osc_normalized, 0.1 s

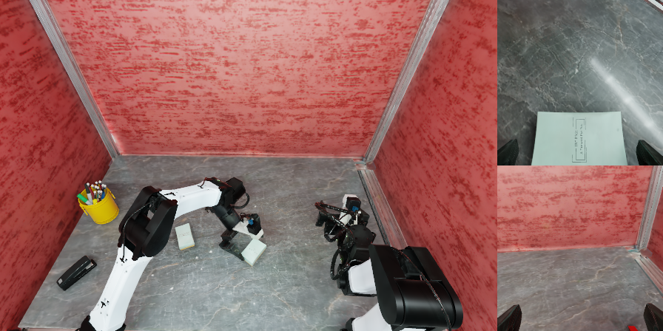R 369 -323 153, 100 -4 -6, -4 -100 -3, 95. L 288 -50 39, -44 -58 -68, -80 60 0, 96. Camera -117 -52 815, 71 1 -71, 2 -100 0

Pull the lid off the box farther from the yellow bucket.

[0.000, 0.000, 0.000, 0.000, 0.000, 0.000, -0.98, -0.002, 0.002, -0.003, 0.000, 0.000, 0.000, -1.00]
